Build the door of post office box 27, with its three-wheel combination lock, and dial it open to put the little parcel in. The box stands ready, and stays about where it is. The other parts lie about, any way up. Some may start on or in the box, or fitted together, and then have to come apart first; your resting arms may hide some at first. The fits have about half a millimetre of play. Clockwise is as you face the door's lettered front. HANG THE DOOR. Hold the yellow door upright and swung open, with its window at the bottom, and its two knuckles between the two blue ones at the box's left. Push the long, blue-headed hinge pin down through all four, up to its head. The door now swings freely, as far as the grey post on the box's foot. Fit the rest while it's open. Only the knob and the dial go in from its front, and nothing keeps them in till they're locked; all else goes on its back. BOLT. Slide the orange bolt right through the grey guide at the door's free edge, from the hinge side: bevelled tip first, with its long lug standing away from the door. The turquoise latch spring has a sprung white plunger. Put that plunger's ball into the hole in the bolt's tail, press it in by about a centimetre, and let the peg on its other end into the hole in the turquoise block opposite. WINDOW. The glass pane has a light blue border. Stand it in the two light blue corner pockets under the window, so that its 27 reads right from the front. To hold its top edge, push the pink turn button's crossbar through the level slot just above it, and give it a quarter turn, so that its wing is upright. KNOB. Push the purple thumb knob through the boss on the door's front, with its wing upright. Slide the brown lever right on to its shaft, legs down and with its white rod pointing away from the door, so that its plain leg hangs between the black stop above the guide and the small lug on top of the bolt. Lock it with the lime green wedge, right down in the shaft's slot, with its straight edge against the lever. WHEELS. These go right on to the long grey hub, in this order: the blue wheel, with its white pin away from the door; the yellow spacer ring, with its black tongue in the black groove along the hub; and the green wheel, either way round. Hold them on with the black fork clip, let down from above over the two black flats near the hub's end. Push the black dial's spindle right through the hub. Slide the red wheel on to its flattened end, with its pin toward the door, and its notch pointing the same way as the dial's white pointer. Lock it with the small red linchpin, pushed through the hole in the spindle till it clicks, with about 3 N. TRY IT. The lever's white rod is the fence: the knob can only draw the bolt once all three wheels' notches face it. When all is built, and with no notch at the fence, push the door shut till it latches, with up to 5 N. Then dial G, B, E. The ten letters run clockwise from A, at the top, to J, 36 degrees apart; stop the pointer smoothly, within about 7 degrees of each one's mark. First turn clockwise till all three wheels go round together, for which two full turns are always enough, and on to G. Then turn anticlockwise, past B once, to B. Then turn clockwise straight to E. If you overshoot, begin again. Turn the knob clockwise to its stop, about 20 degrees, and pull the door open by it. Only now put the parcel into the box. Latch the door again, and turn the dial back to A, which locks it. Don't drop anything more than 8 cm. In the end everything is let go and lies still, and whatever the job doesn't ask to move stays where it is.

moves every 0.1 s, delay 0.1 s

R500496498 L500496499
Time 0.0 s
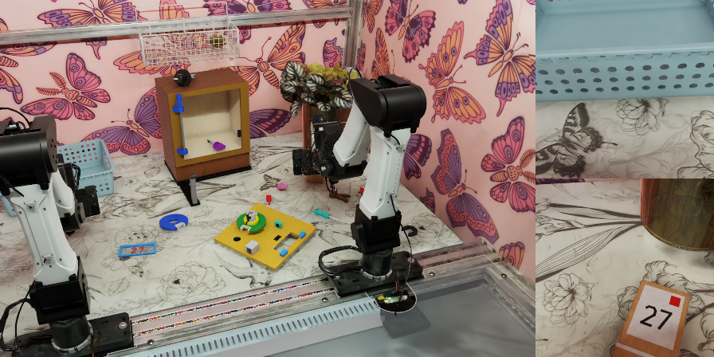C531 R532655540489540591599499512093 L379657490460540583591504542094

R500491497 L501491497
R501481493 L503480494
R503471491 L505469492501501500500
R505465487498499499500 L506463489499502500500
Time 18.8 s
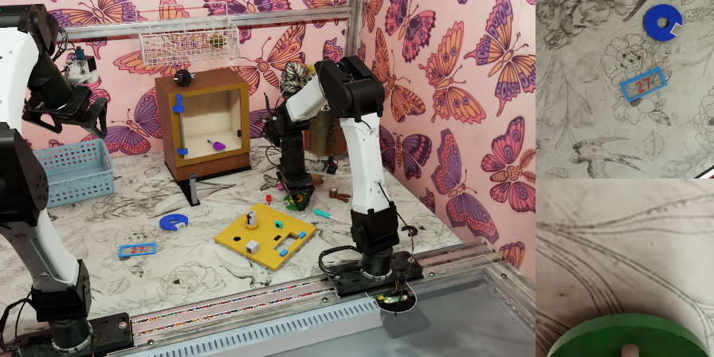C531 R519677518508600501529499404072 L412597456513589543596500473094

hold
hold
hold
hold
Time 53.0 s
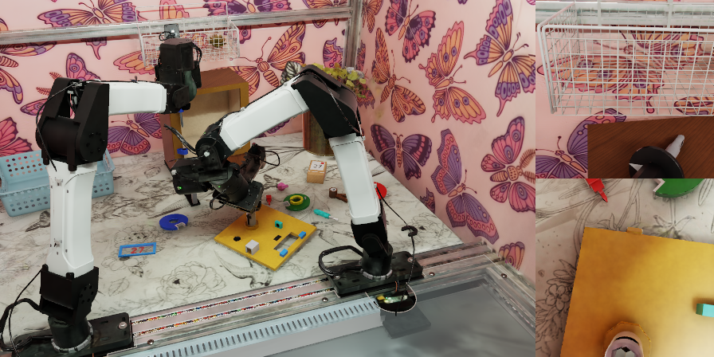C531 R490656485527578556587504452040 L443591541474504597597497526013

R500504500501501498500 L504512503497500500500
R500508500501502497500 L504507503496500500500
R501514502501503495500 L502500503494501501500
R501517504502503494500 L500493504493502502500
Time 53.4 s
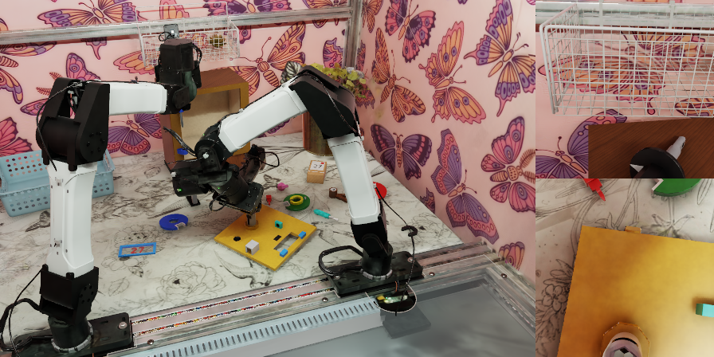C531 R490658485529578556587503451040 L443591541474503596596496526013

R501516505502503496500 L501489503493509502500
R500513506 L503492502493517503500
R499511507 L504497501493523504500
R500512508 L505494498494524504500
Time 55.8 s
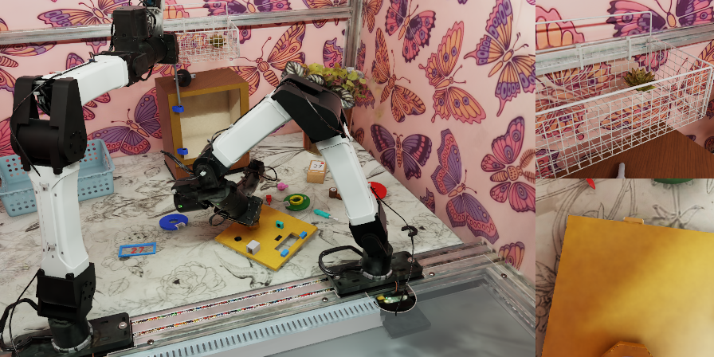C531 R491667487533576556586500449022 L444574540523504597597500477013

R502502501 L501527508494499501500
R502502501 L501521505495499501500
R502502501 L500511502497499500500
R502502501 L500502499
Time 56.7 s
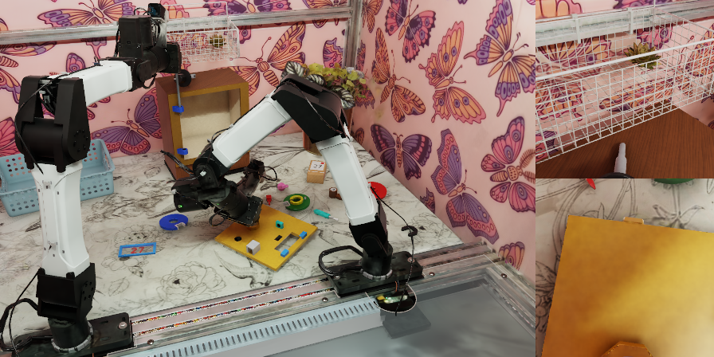C531 R491667487533576556586500449022 L444582542522510597597500478013

R500477504500498503490 L498491499
R498468507501495508490 L500489499
R495459507501493513490 L502486498
R491454510502490519490 L502485499501500500500
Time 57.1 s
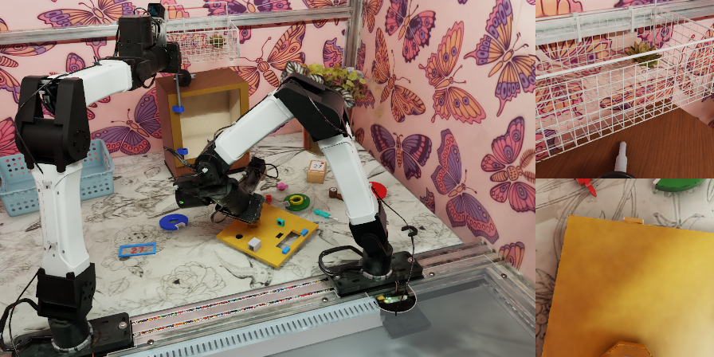C531 R492665488531577556587501450022 L444582542522511597598499478013

R486455513502488523490 L501484499
R484461514503486525490 L501484500503500500500
R481464514503485526490 L501485500503500500500
R476464514503484528490 L501485500503500500500
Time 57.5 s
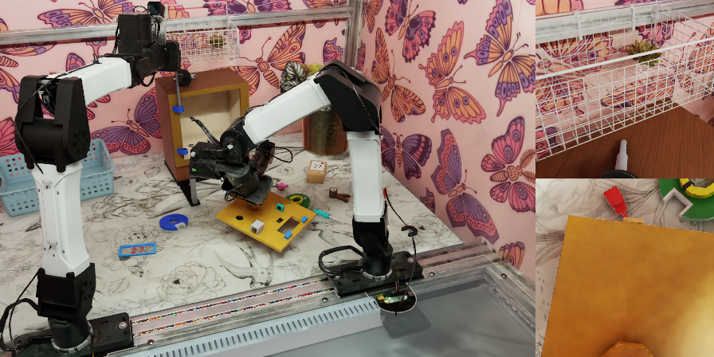C531 R492656492512580559589517458022 L444581542522512597598499478013

R472462515503483530490 L501485500503500500500
R468460516504483531490 L501485500504500500500
R467458515505483532490 L501486500504500500500
R464456515505482534490 L501487500504500500500
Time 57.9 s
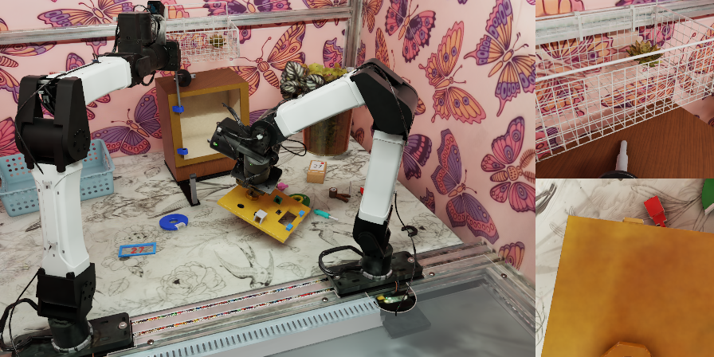C531 R492651496490580559589534468022 L443581542522512597598499478013

R463453515506482536490 L501489500503500500500
R462450516507481537490 L501490500503501500500
R459446516508481538490 L501493501
R458443516509480539490 L501497501
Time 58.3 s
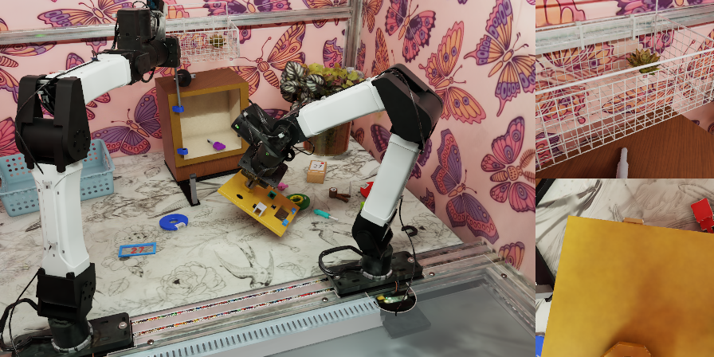C531 R490649501468577556583551477022 L443578542521511597598500479013

R457439515510480541490 L501499501
R458435515512479542490 L501499501
R461438510512482536490
R461437508512481536490
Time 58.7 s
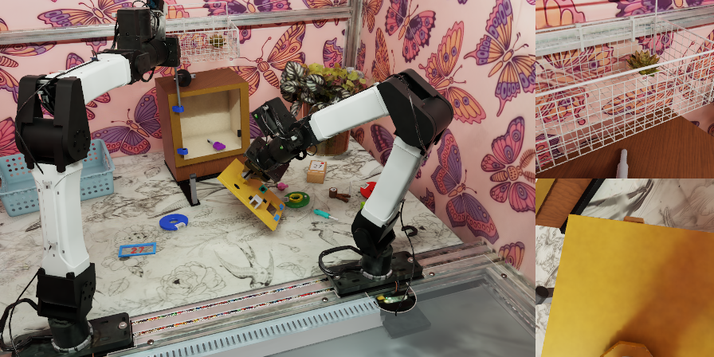C531 R488646506447567553571568485022 L444578542522511597598500478013

R462437507511481537490
R464435510512480540490
R465435512512480540490
R465435510513478541490
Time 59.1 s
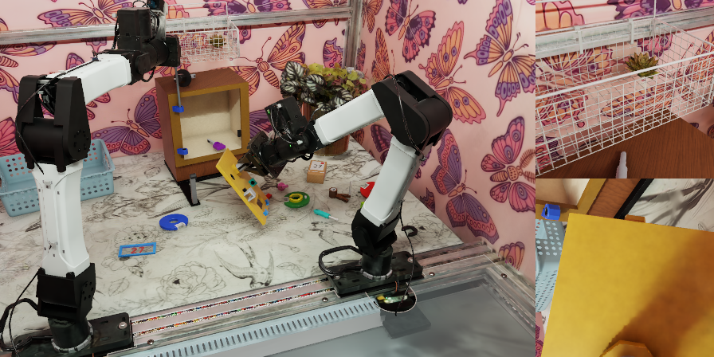C531 R484642510430553548557582491022 L444578542522510597598500478013

R467434507513478541490
R469433505514477541490 L500503500
R472433502515477539490 L500503500
R475432501516478538490 L500503500
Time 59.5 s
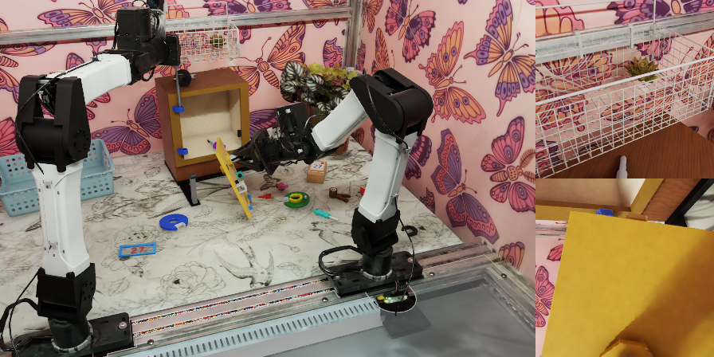C531 R479640517413531540532595497022 L444577542522509597598500478013

R478432499516479537490 L500503500
R481431498518479537490 L500503500
R481432497519481534490 L500503500
R482431496521483531490 L500503500
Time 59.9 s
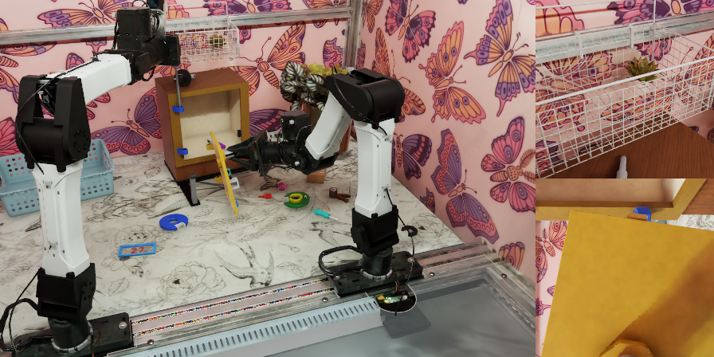C531 R476640521406514532514599497022 L444577542522509597598500478013

R485430494521485526490 L500503500
R487431493522488523490 L500503500
R488434494522490521490 L500503500
R489440495521491519490 L500503500
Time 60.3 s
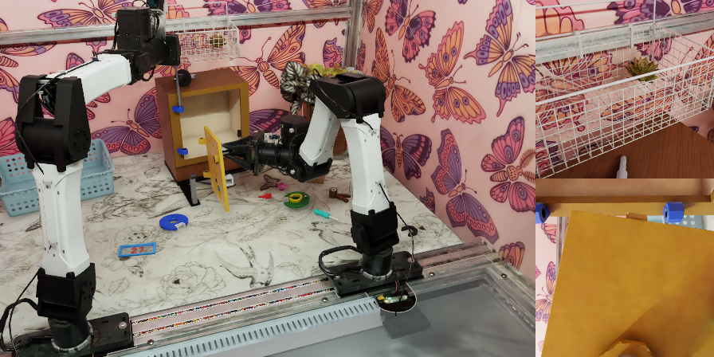C531 R472637522404501526500600499022 L444577542522509597598500478013

R488446494520492517490 L500503500
R488448492519492515490 L500503500
R490447490519493514490 L500502500
R493447490519493514490
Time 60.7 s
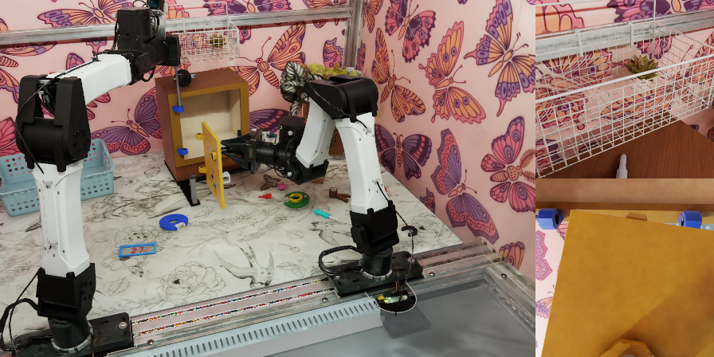C531 R471637524403496526496600501022 L444577542522509597598500478013

R494447489518493513490
R494449489518493513490
R494450489517493512490
R494450489517493512490
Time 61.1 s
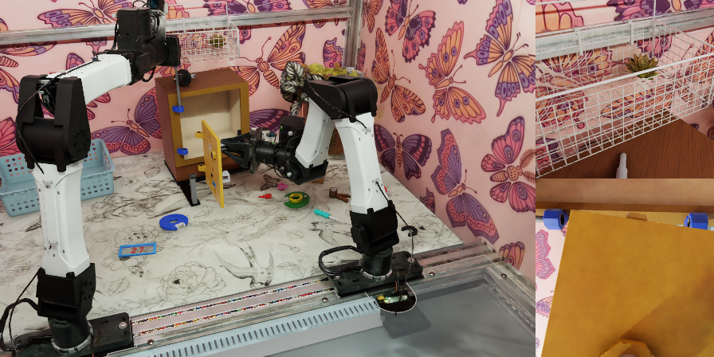C531 R471636524403494525495600502022 L444578542522510597598500478013

R495453490517494511490
R498461491514496510490
R501469493511498508490
R502476495509500506490
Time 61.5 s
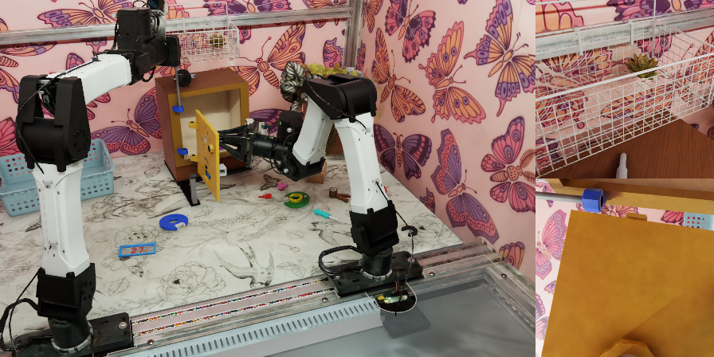C531 R468629522403487518488599509022 L444578542522510597598500478013

R503482498507501505490
R502488500505501503490
R501495501
hold
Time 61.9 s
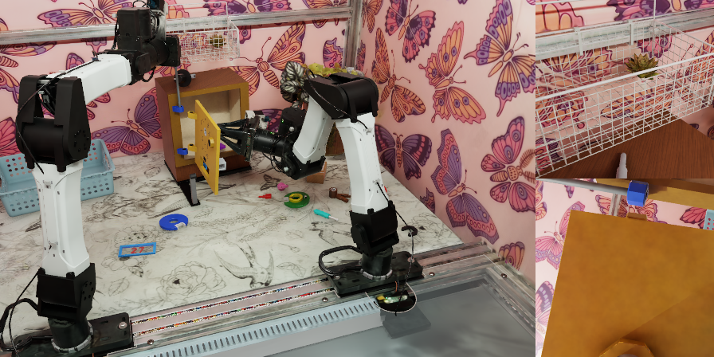C531 R469624521403481516484597516022 L444578542522510597598500478013

R500501502
R500501502
R500501502
R500501502
R500502502
R500502502
R500502502
R500502502
R500502502
R500502502
R500502501
hold
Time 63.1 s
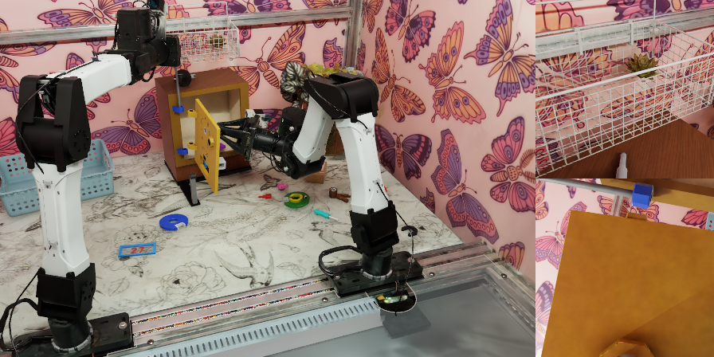C531 R469623521403481517484597517022 L444578542522510597598500478013

hold
hold
hold
hold
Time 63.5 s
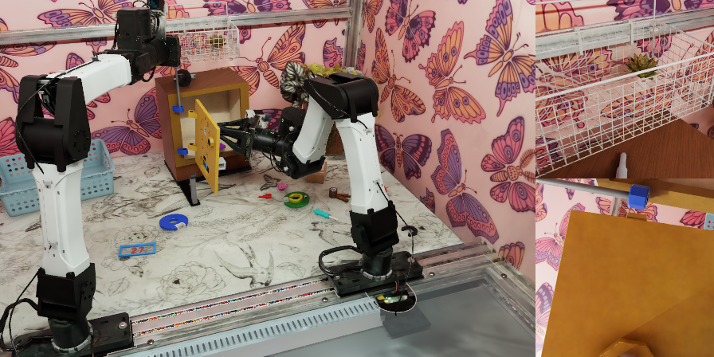C531 R469624522403481517484597516022 L444578542522510597598500478013

R498501501
R497502503501499500490
R495503505
R493505506502498500490
R492510505
R493515504
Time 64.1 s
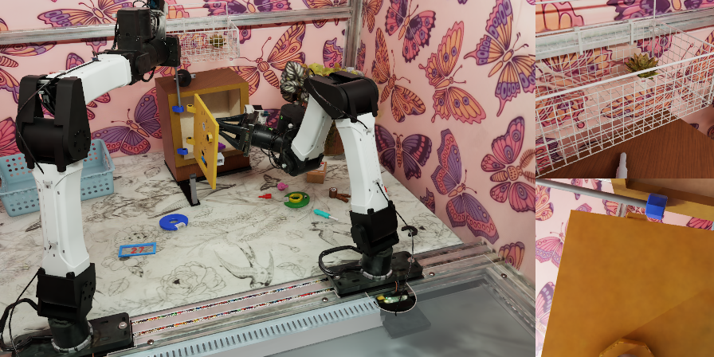C531 R468621523404479516482596520022 L444578542522510597598500478013

R493518503499497498490
R492519503499497498490
R492518503499497498490
R494519500499497498490
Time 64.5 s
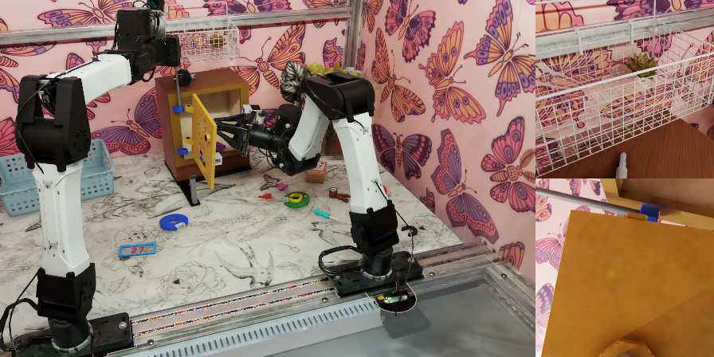C531 R466622525404479516482596520022 L444578542522510597598500478013

R495520498498497498490
R495519498498497498490
R495519497498497498490
R496517497498497498490
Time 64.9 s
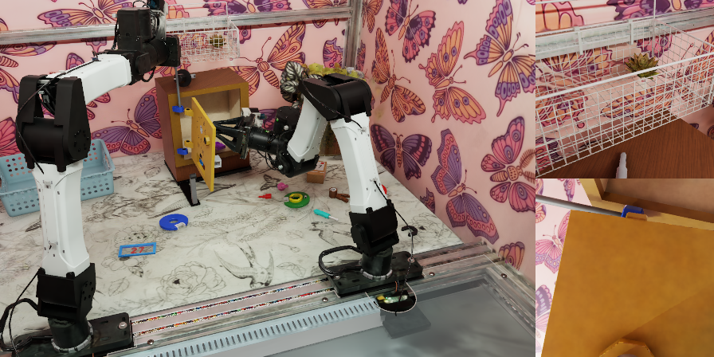C531 R466625526403480516483597518022 L444578542522510597598500478013

R496515496499497499490
R496514496499497499490
R496514496499497499490
R497512496499497499490
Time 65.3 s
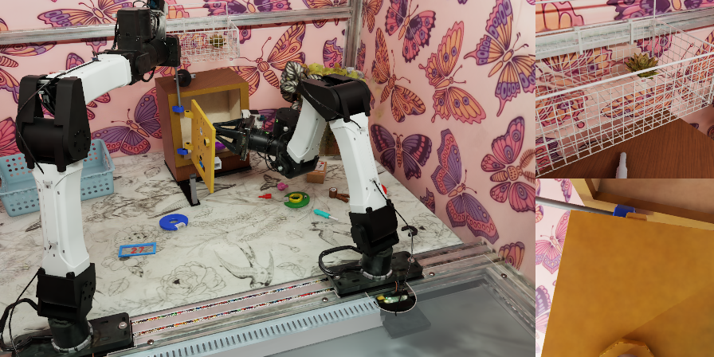C531 R466626526403481516484597518022 L444578542522510597598500478013

R497511496499497499490
R497511496500497499490
R497510497499497499490
R498508497
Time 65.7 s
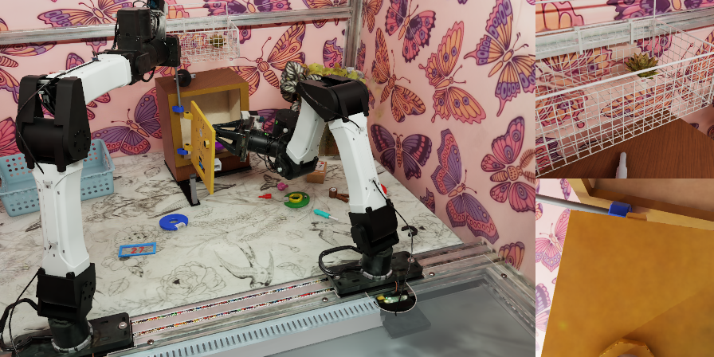C531 R465627526403481515483597518022 L444578542522510597598500478013

R498507498
R499507498498499498490
R499507499497499498490
R499507499497499498490
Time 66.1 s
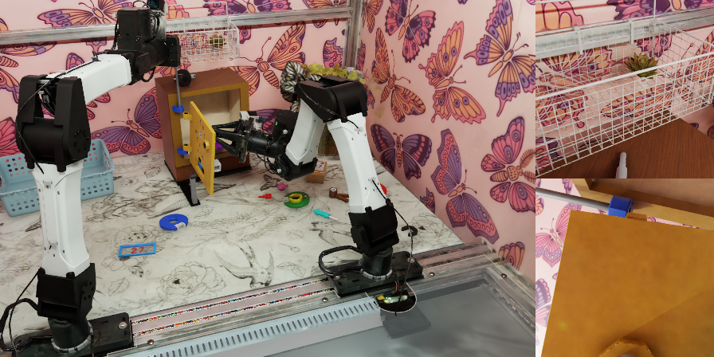C531 R465627525403480514483597519022 L444578542522510597598500478013

R500506500497500499490
R500506500497500499490
R500506500497500499490
R500506501
R500506501
R500506501497500498490
R500506501497500498490
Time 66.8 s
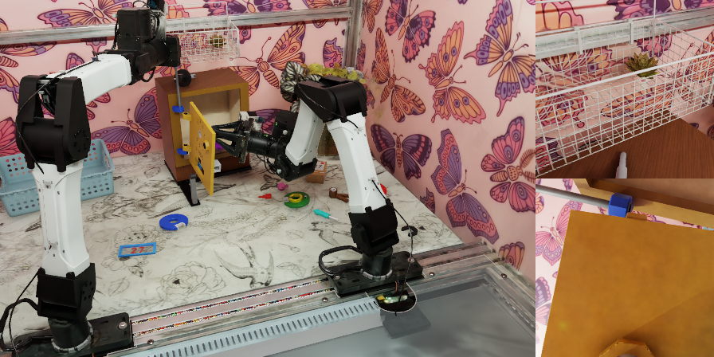C531 R465627525403480513483597520022 L444578542522510597598500478013

R500506501497500498490
R500506501497500498490
R500506501497500498490
R500505501497500498490
R500505501
R500505500
R500505500
R500504500
R499503501
R498502501
R497500502498500497490
R496498503498500496490
R495497504497500495490
